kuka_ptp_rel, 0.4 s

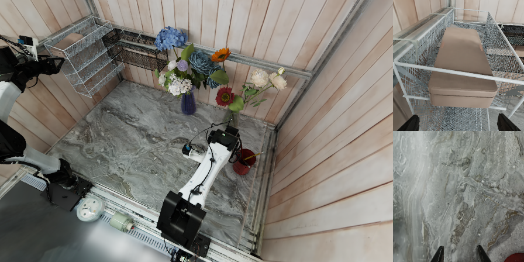R joints -7 85 78 -86 -19 -97, 240 -281 185, -1 34 -94, 100 -1 -2, 29. L joints 40 82 81 -13 32 7, 396 518 387, 97 11 -21, 11 -99 2, 76. Camera -42 -363 860, 54 21 -82, 38 -93 1

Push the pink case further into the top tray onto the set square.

R: GRIP(30.3)
L: PTP_REL {A1 0.70, A2 -1.70, A3 -6.22, A4 10.46, A5 0.96, A6 29.38}
L: GRIP(14.5)
